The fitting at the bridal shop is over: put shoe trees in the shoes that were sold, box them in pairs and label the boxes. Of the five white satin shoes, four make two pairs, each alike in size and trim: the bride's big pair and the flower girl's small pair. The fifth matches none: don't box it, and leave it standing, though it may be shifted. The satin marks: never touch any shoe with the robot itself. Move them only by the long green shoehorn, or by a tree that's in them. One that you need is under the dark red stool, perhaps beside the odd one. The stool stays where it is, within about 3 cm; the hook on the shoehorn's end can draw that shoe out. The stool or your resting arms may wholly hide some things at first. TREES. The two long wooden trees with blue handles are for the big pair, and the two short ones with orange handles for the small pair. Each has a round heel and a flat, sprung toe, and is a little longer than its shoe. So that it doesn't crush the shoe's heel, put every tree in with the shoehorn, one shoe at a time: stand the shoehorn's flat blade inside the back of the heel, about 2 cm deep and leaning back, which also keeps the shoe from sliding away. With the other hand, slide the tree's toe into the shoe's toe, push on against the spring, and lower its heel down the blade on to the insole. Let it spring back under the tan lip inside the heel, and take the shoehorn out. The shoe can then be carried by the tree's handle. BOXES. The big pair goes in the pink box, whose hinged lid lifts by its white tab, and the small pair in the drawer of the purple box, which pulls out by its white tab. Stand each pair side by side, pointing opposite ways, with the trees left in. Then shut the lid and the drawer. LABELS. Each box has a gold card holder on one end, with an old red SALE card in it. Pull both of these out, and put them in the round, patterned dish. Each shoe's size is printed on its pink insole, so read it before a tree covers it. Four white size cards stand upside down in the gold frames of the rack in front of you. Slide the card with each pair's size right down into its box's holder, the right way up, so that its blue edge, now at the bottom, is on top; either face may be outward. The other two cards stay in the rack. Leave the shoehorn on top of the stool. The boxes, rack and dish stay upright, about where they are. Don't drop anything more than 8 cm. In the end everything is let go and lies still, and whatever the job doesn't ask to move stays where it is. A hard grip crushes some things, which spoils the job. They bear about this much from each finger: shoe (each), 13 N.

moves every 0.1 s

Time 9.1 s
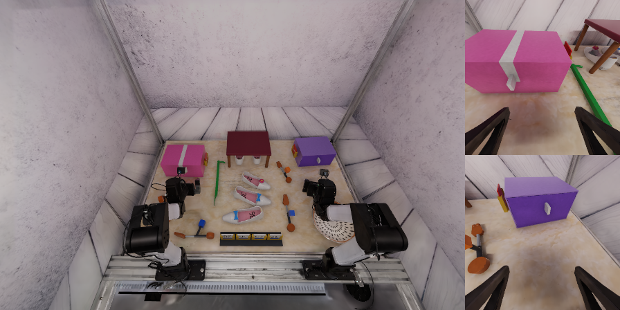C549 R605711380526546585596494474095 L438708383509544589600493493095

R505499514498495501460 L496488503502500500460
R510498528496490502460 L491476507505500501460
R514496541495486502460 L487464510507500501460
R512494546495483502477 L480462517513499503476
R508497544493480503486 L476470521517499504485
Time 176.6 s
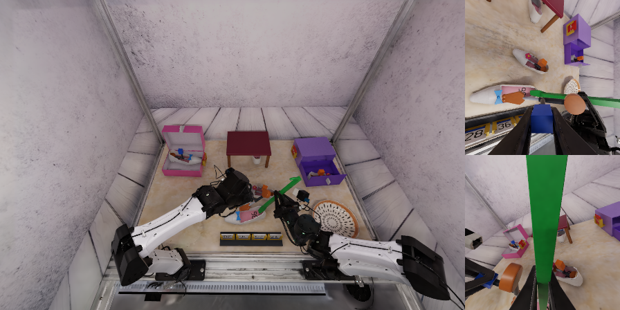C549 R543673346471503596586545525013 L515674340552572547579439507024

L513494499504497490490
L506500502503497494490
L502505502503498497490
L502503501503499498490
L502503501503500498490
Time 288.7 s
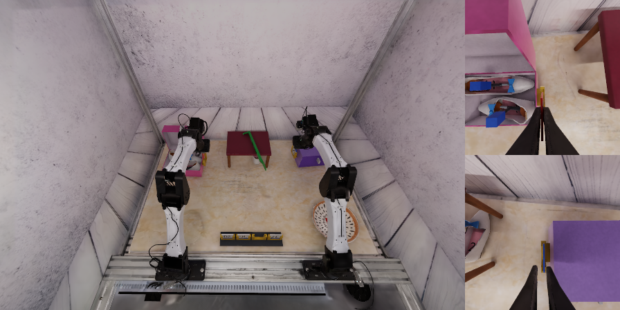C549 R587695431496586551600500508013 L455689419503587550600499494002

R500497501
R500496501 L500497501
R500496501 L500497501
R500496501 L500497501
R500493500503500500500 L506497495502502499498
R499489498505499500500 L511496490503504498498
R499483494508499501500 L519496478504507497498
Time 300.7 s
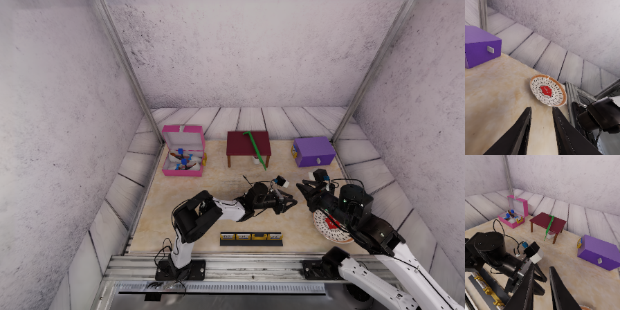C549 R559649340452532582584491553022 L562688343598516515521454413029

R474536486493486492500 L456468512494491485500
R479531489494488493500 L465469511496493487500
R479531489494488494500 L466467511496493486500
R477531488494487494500 L463468509496493486500
R470533485494484494500 L455471510494492486500
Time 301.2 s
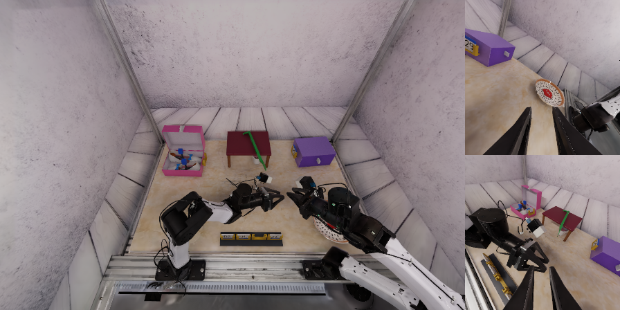C549 R551656336443539573576489565022 L550685347597509522523446419029

R477527489495487495500 L464472509496493488500
R477526489496487495500 L465471509496493487500
R476525487497486496500 L463472508496493487500
R470528484496483495500 L455475510494492487500
R477525488496487496500 L465476508496494489500
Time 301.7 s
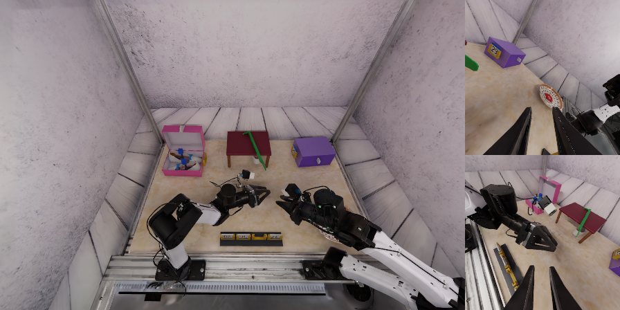C549 R540665331433546559561488578022 L533682352594502533527436428029

R477524488496487496500 L466474507496494488500
R475525486496485496500 L463476506495494488500
R471529482496483495500 L454478508494492487500
R479523485497486496500 L465479506496494489500
R479524485497486496500 L466478505496494489500
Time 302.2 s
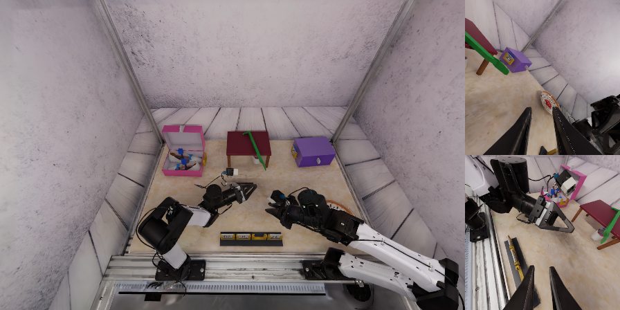C549 R530673327428553545547489588022 L520678356591496542526428436029

R478525484496485496500 L464478505496494488500
R472529481495483495500 L454478508494492488500
R480526484496486496500 L466480505496494490500
R481526484496486496500 L467480504497494490500
R480525483496486496500 L465482504497494490500
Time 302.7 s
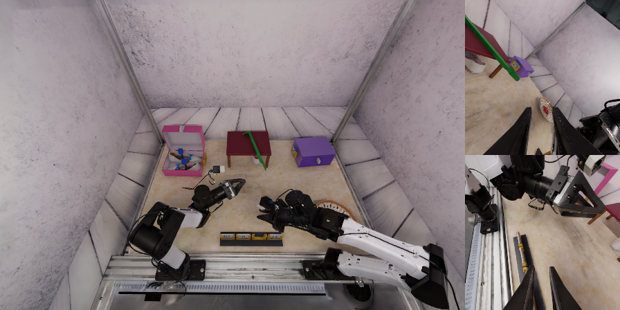C549 R523679324425557533534491594022 L509675359586491550525422442029

R475530480495483494500 L456484508495491490500
R482525483496486495500 L465484506497493491500
R482521485497487496500 L467482504497494491500
R479517486497486498500 L465483503496494490500
R473521484496484497500 L456483506494492489500
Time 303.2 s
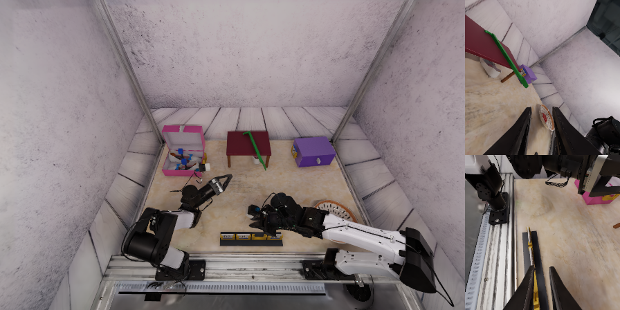C549 R515689319426564519519493598022 L494672364580488559524416451029

R479514487497487498500 L467484503496494491500
R482512488498489499500 L468484503497494491500
R484512490498491500500 L469486502496495491500
R484516491497492499500 L464486504496493491500
R487518491497492498500 L468486503497494491500
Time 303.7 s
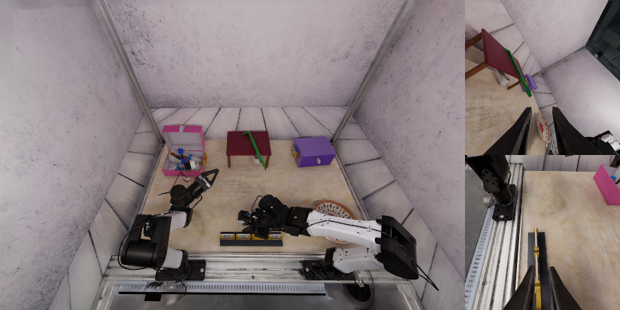C549 R507698316428569507507496600022 L479668369571485569520411460029

R491511493498494499500 L479488499498496493500
R495509493498495500500 L484490498499497495500
R498510494498496500500 L486489498501497496500
R500513493498497499500 L485489498501497496500
R502516493497497498500 L487490499501497496500
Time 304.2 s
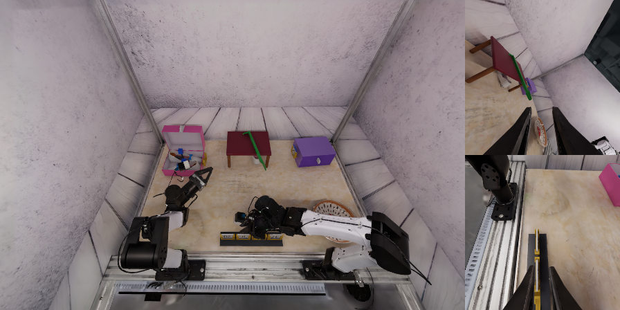C549 R505700316427569506504496600022 L474667369568484572518409463029

R505519492497497498500 L488489498501497497500
R506519491496497497500 L491489497502497497500
R508520491496497496500 L491489498502497498500
R508519491496498496500 L491490498502497498500
R508520491496498496500 L490490499502497498500
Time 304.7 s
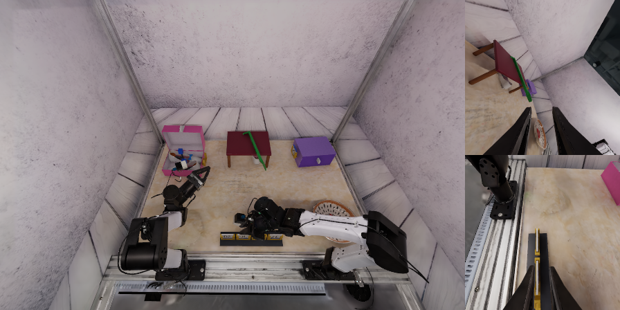C549 R504702316427569505504496600022 L471667370566483573517408464029

R509519491496498496500 L492490498502497498500
R508517491496498496500 L495490498502498498500
R507514492496498497500 L496490497502498498500
R507513492496498497500 L496490498502498498500
R507513492496498497500 L496491498502498498500
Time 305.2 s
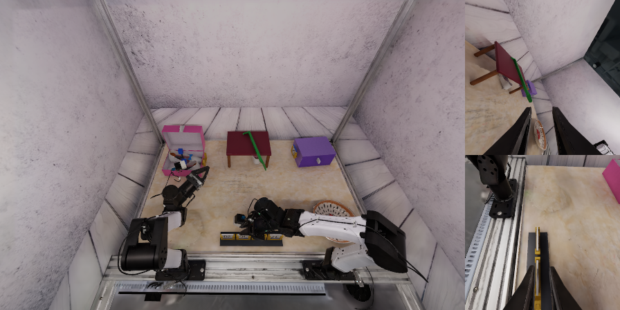C549 R505704315428569505504497600022 L470666370565483574517408464029

R508514491496498497500 L496491498502498498500
R507512493497498497500 L496492498502498498500
R505507495498499498500 L496495499
R502502498 L497498500
R501501499
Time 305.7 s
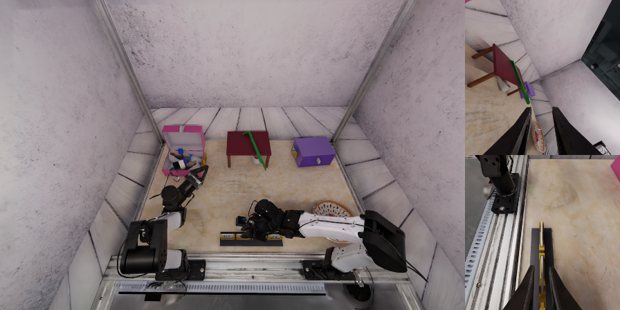C549 R506706313429570502502499600022 L469664370564481574516409463029

R501501499
R502501499
R501501500
R501501500
hold
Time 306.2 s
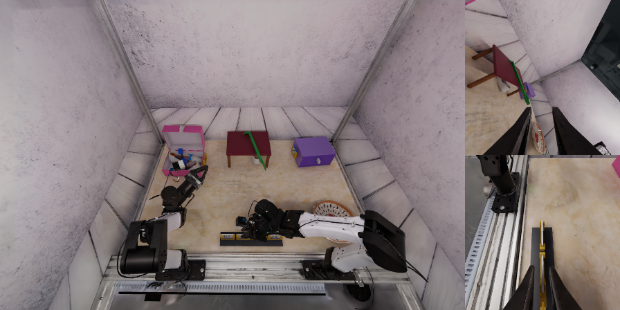C549 R506707313430571502502500600022 L469664370564480575516409462029

hold
R499503500
R498507500501499501500
R498510500
R497510501
R495507502
R494502502501500503500
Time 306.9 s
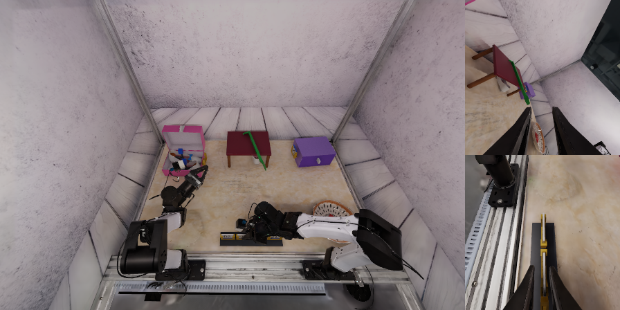C549 R507711313431572501501500600022 L469664370564480575516409462029

R495502502501500503500
R497503501
R498503501
R498502501
R496498502
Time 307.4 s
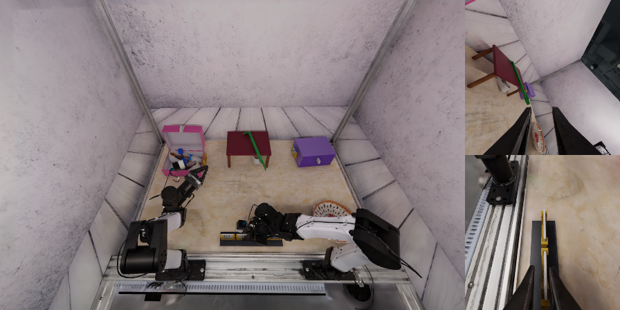C549 R508713312431572501501500600022 L469664370564480575516409462029

R496497502
R496497502
R496498502
R497498502
R498499501
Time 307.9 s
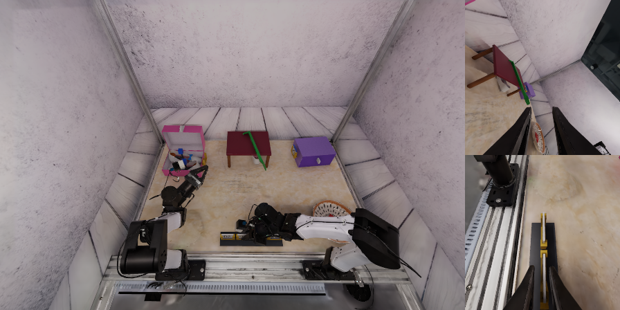C549 R507713313429571501501499600022 L469664370564480575516409462029

hold
hold
hold
hold
hold
R500500500499500499478
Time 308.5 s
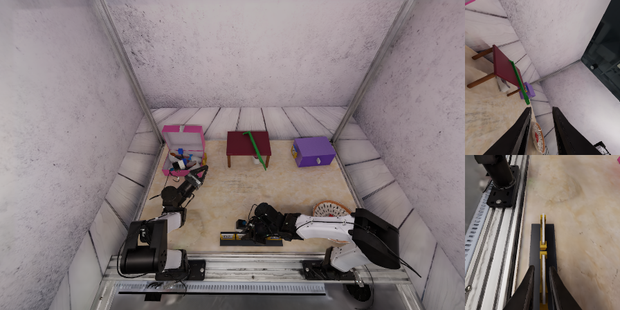C549 R506713313429570501501499600015 L469664370564480575516409462029

R500500500499500499478
R500500500500500499492
hold
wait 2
R499497500
R498494500
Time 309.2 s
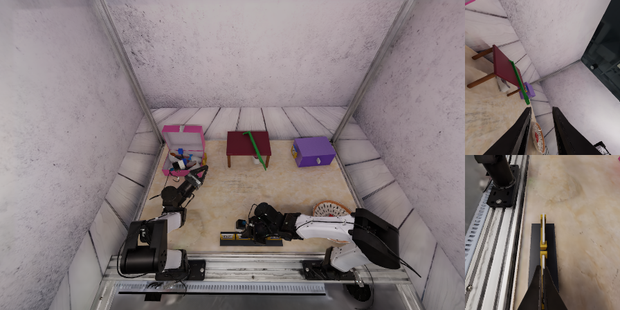C549 R506713313429571501501499600002 L469664370564480575516409462029

R497489500
R497484500
R497479500
R498474500
R498469500
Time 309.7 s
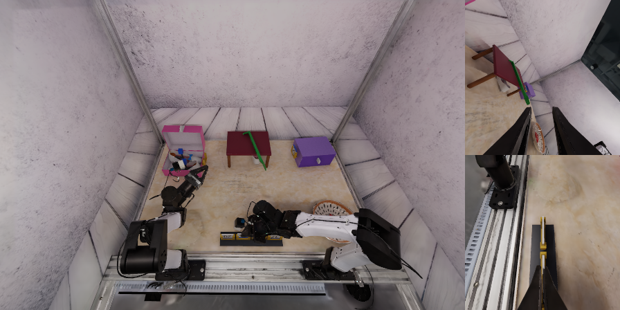C549 R506709313431573500501501600002 L469664370564480575516409462029

R499467500
R500468500
R502469499
R502477499
R501483500
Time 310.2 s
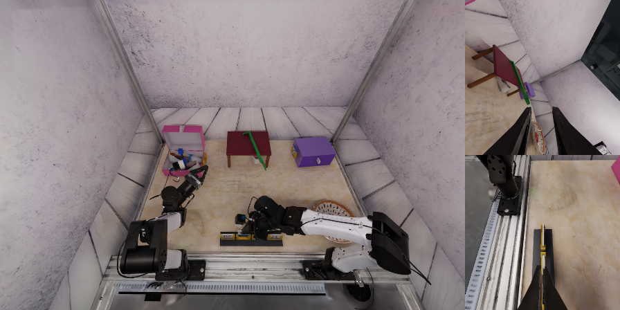C549 R507701313431572500501501600002 L469664370564480575516409462029

R500489500
R499489501
R497488502502500503498
R497487502502500504498
R496488502502500504498
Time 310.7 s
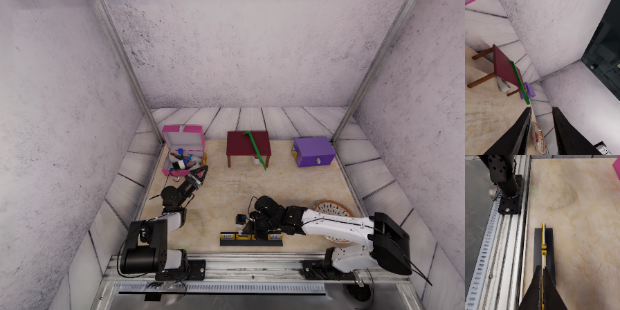C549 R507700313431573500501501600002 L469664370564480575516409462029

R497490502502500503498
R497494501
R498497501
hold
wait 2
R495493511495502506498
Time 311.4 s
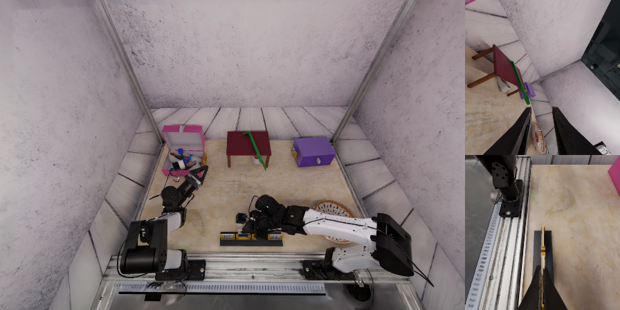C549 R507698313430571501501500600002 L469664370564480575516409462029

R492486521490505512498
R488481529485506517498
R486480533483507519498
R484482531481506519498
R484481529480506519498
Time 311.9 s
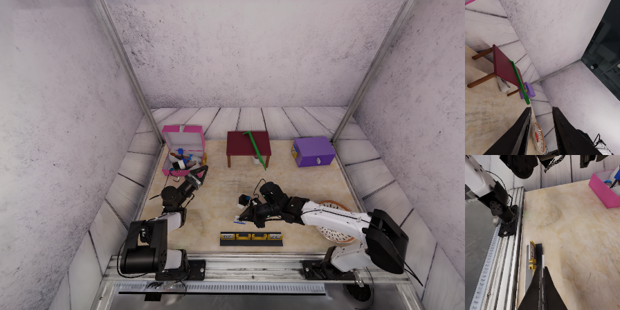C549 R503691325417556500510516598002 L469664370564480575516409462029

R485480530480506520498
R485478531481506520498
R486478532481506520498
R486478533481506520498
R487478533481506520498
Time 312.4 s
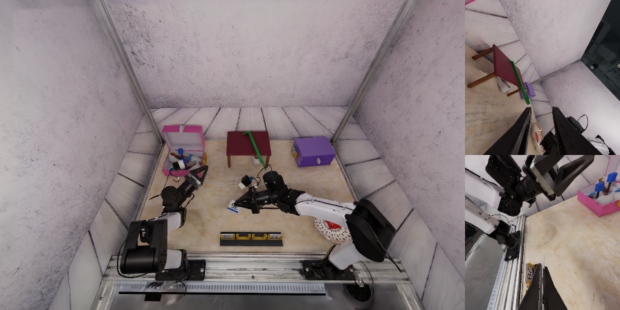C549 R499685337407538499514537592002 L469664370564480575516409462029

R487478534481506520498
R488477534481507520498
R489477535481507521498
R490477536482507521498
R491478537482507520498
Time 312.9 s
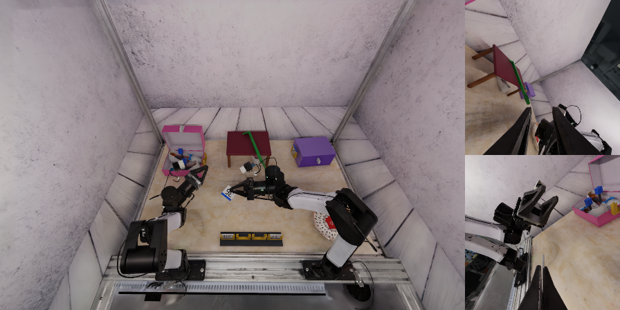C549 R494677350401516503512560579002 L469664370564480575516409462029

R491477538482508520498
R492477538482508520498
R493479539481509520498
R494482541481510520498
R495483543480511519498
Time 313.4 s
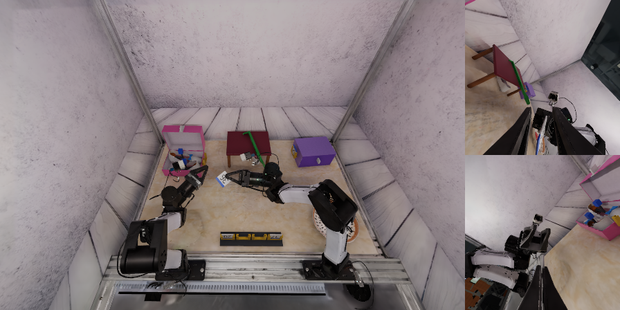C549 R489669362401494509502577564002 L469664370564480575516409462029

R496484544480512519498
R497484546479512520498
R498486547479513520498
R498491543480512518498
R498494538482510515498
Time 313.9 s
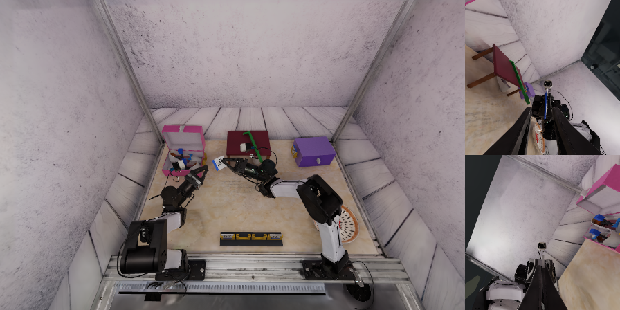C549 R485660377406476524489587547002 L469664370564480575516409462029

R499500529486508511498
R500504523490506508498
R500510516493505504498
R500513512494503502498
R500514509495503501498 L505498509
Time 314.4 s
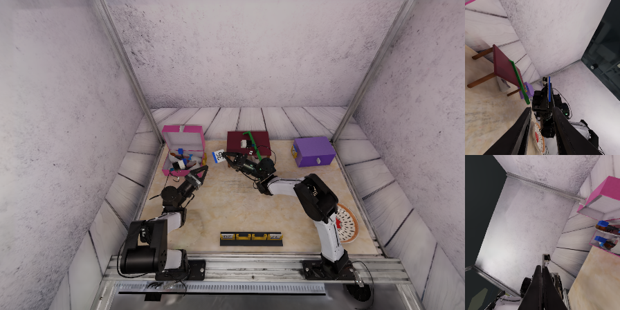C549 R485656383410469532483590540002 L469664370564481575516409463029

R500514508496503500498 L511497518500498500500
R500515508497503500498 L509496518
R499515508497502499498 L510490519502497500500
R499514506497502499498 L507488518502497500500
R500509504 L508488518502497500500
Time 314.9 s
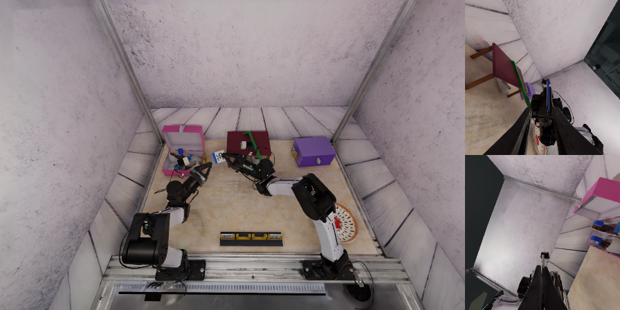C549 R485659385411470534484591538002 L473665375564482575516408464029

R501502502 L509489516
L507491513
L506491512502498500500
L505490511
L505490511503499499500
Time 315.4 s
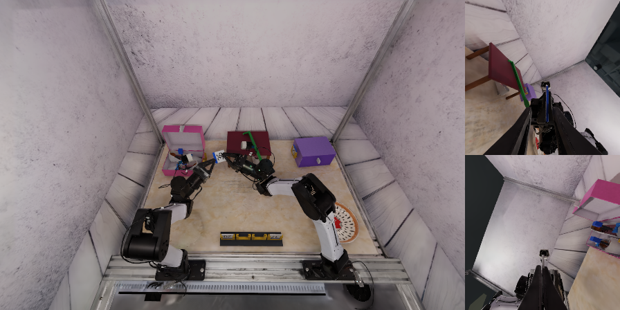C549 R485659385411470535484591537002 L477664379564483575517408465029

L504490508
L504490508
L505487507504500499500
L504487506504500499500
L502489505503499499500
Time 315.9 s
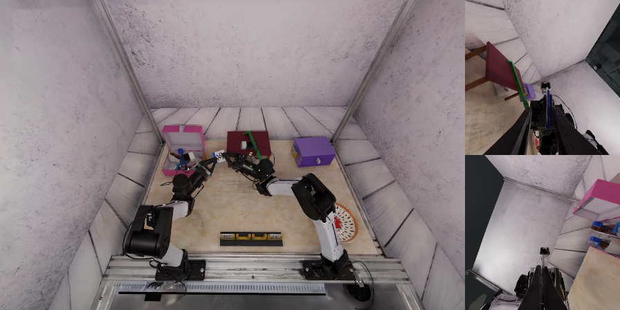C549 R485659385411470535484591537002 L478664380564483575517408465029

L501490503503499499500
L500490503503499499500
L500490503503499499500
L500489503503499499500
L500490503503499499500
L500493501
L500497500
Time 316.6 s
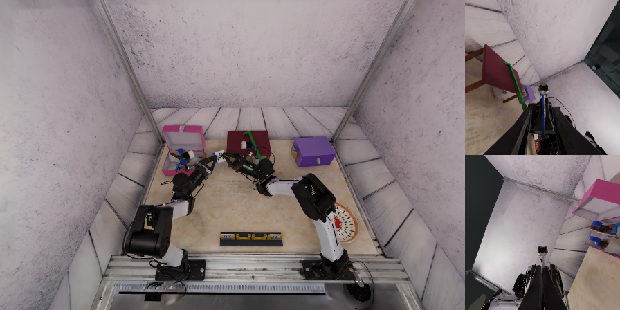C549 R485660385411470535484592537002 L478662381564481575516409463029

hold
hold
hold
hold
hold
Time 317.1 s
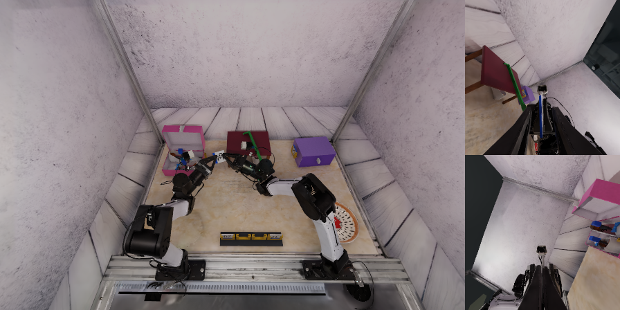C549 R485660385411471535484592537002 L478661381563480575516409462029

hold
hold
hold
L500501500499500500471
L500501500499500500471
L500501500499500500488
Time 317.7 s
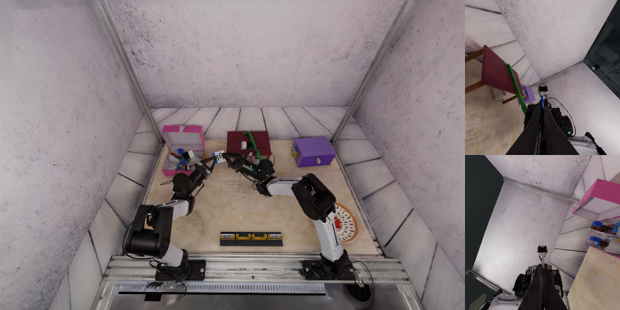C549 R485659385411470535484591537002 L478661381563480575516409462002

hold
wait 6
R500500500500500500524
R500500500500500500524
R500500500501500500518
hold
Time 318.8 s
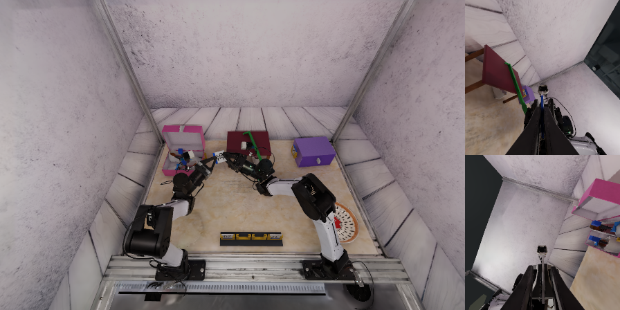C549 R485660385411471535484592537025 L478662382563481575516408463002

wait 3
L500498499
R513501493502499502500
R526503486503499502500
R525502486502498502500
R526496490502499503500 L497504506498500508499
R524494493502500503500 L492507513496499515499
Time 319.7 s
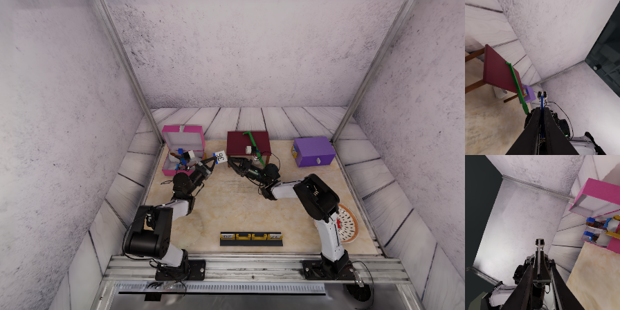C549 R492665381410471534485592537025 L479662382564483575519409464002

R520497493 L489509519494499522499
R515498494500500502500 L486514522493498525499
R509493496 L485523522490498527499
R506491497 L486531521488498528499
R505490499 L485533520487498529499
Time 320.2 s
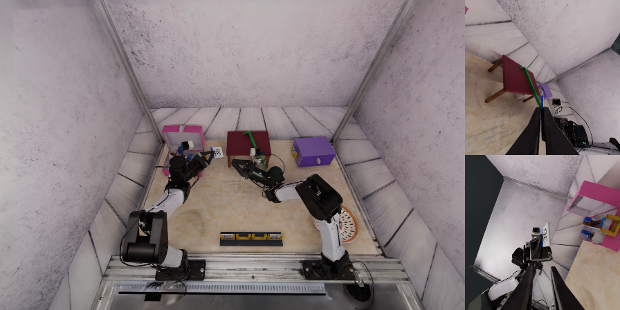C549 R496666380410472534485592537025 L474661390564505577545416469002

R504491499 L484532520487498529499
R504492500 L482534520486497529499
R503493500 L481539521485497529499
R502496500 L479543521484496529499
L478543520484496529499
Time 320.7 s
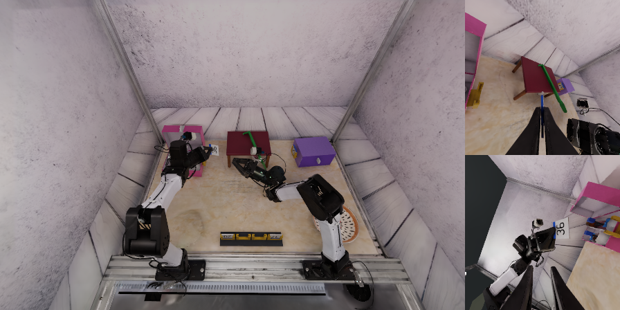C549 R497664380411470534483591538025 L471664397558529576567430475002

L478540519485496529499
L478537518486496529499
L479536517486496529499
L478536517486496529499
L480536516486497529499
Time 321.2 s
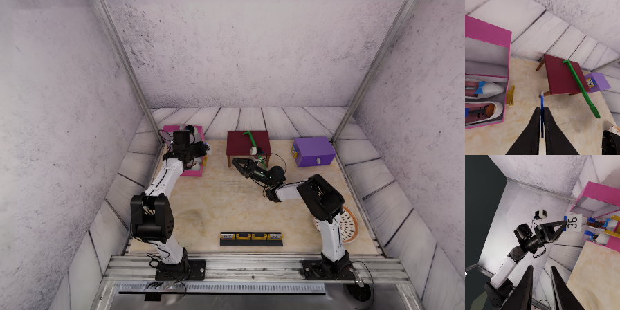C549 R497664380411469534483591537025 L463670406538556574589457487002

L480535515486497529499
L479535515486497530499
L478534515486496530499
L478535515486496528498
L479536513487496526499
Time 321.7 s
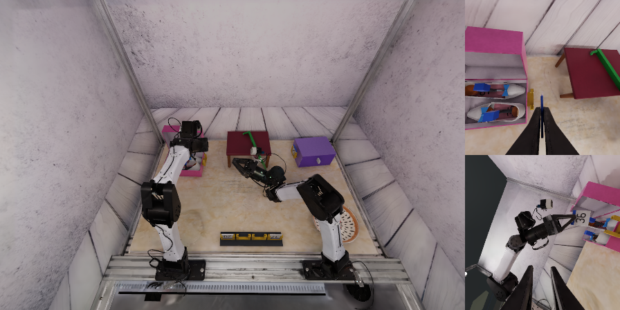C549 R497664380411469534483591537025 L458676414516572568599485493002

L482533507489497519499
L486532504491498513498
L490529503493499508499
L493527506495499505498
L495526507496499504498
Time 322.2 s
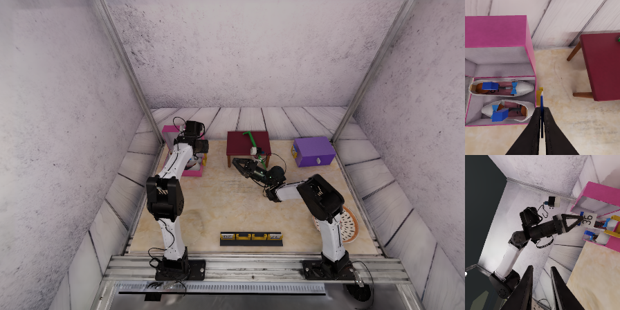C549 R497664380411469534483591537025 L455682416506577563600497494002

L496524507497499503499
L496523508497499502499
L497522507497499502499
L497524506497499502499
L496524505497498502498
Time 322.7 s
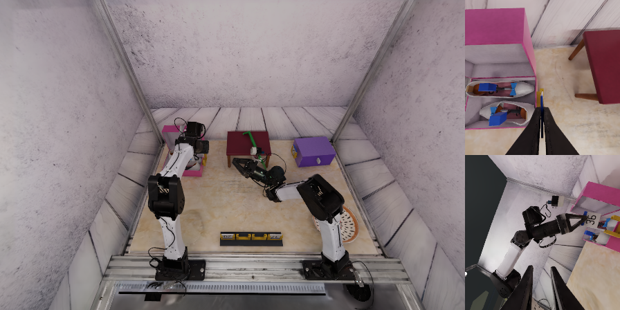C549 R497664380411469534483591537025 L455684417506578563600498494002

L496522504497498502499
L496522502497499502499
L497523501496499502499
L497523501496499502498
L497521501496499502499
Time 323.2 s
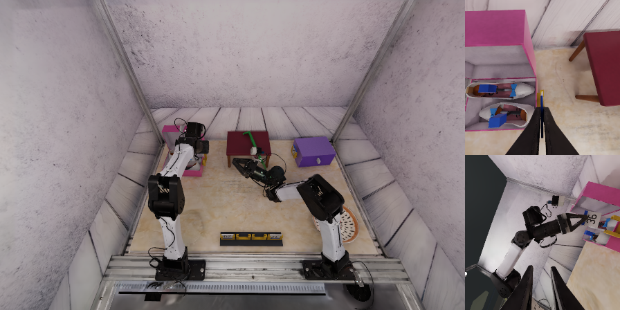C549 R497664380411469534483591537025 L455685418505577564600498494002

L497521501496499502499
L497519500496499501499
L497514500497499501499
L498506500
hold
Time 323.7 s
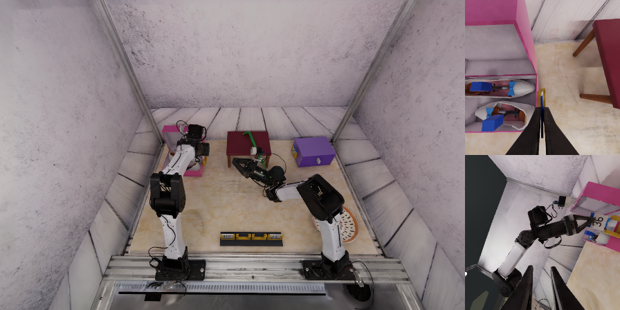C549 R497664380411469534483591537025 L454690418504579561600499495002

L499498500
L499498500
L499498500
L500498500
L500498500
L501498500
L500498500
L500498500
L500498500
L500498500
L500498500
L500498500
hold
L501498500
hold
L501499500
L502499500
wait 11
L500502500
L500504500
L500506500
L500509500
L500509499
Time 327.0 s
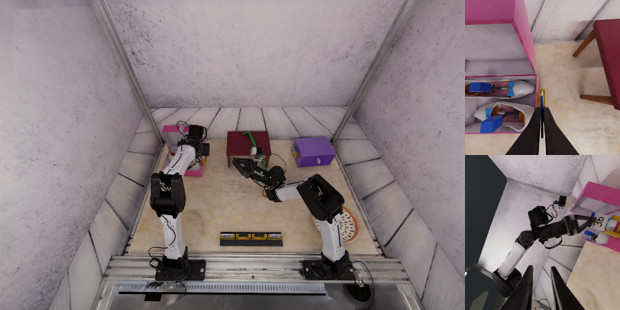C549 R497664380411470534483591537025 L455691418504579561600499495002

L500506499
L500504499
L500504500
L500504499
L500504499
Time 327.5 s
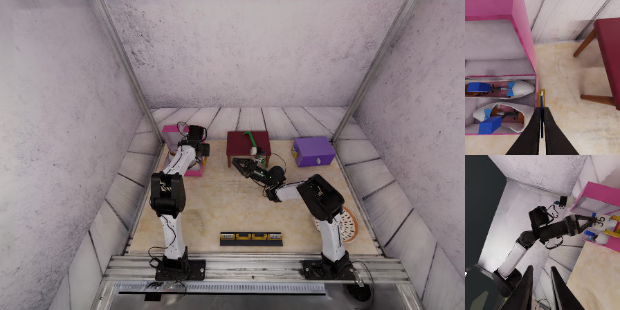C549 R497664380411470534483591537025 L455692418504579561600499495002

L500503499
hold
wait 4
L500501498
L500502496
L500502495
